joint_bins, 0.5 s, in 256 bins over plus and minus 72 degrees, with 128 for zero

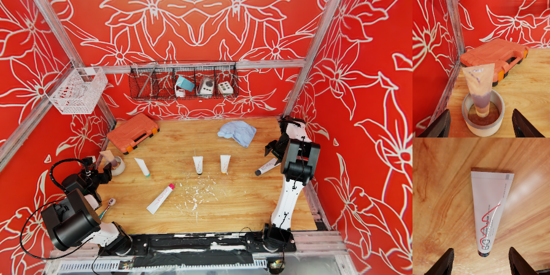R joints -17 124 102 -78 -13 35, 372 -385 71, -8 26 -96, -82 -57 -8, 65. L joints 43 80 19 43 37 15, 322 457 136, 96 6 -26, 5 -100 -5, 70. Camera -146 -60 888, 64 1 -77, -2 -100 -3

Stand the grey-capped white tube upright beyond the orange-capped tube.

128 131 131 125 127 129 180 128 128 128 128 128 128 191
